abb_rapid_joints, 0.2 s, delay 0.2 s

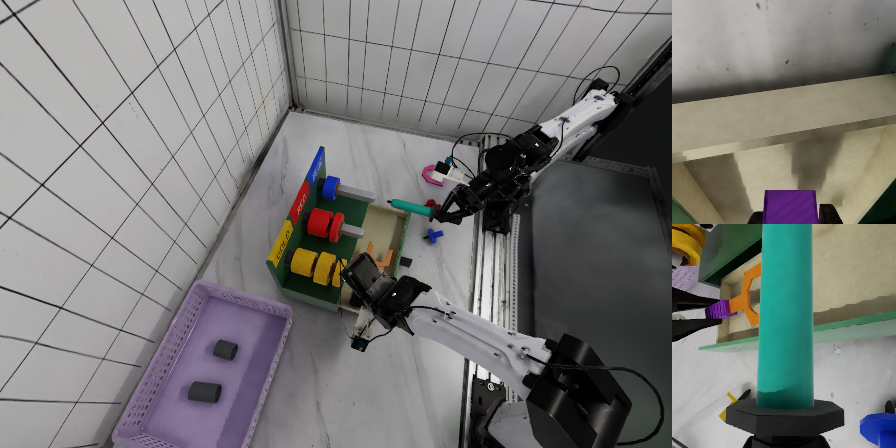R joints 47 34 21 -21 2 62, 180 -126 127, 60 58 -56, -1 -69 -72, 25. L joints -27 97 63 -36 13 -117, 311 101 65, 19 -35 -91, 98 -2 21, 21. Camera 317 346 798, 15 -48 -86, -96 -28 -1
T_ROB_R: MoveAbsJ [46.7,33.5,20.6,-21.2,2.4,62.1], vmax, fine, tool0;
T_ROB_R: g_MoveTo 24.8;
T_ROB_L: MoveAbsJ [-27.3,97.0,62.6,-36.0,12.5,-116.5], vmax, fine, tool0;
T_ROB_L: g_MoveTo 20.8;

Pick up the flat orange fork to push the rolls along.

T_ROB_R: MoveAbsJ [47.3,33.5,20.6,-21.4,2.8,62.5], vmax, fine, tool0;
T_ROB_R: g_MoveTo 0.0;
T_ROB_L: MoveAbsJ [-27.3,97.6,62.2,-35.0,12.5,-116.6], vmax, fine, tool0;
T_ROB_L: g_MoveTo 0.0;
